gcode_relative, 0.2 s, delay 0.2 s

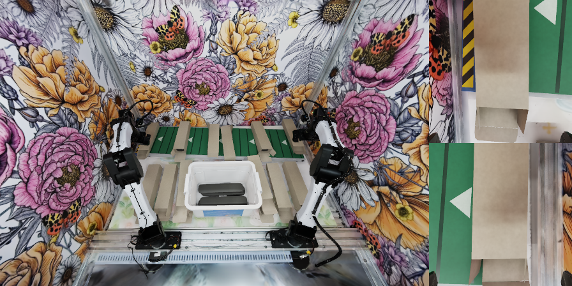R 483 -464 145, 45 -7 -89, -1 -100 7, 94. L 475 482 150, 36 12 -93, -3 -99 -14, 94. Camera -176 30 853, 67 2 -74, 0 -100 -3

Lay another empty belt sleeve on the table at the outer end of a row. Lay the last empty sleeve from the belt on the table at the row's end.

T1 G91 G1 X19.4 Y-0.8 Z-9.2 A-0.4 B-0.5 C0.0 S95.0
T2 G91 G1 X20.4 Y0.7 Z-7.4 A0.0 B-2.3 C-0.1 S94.8
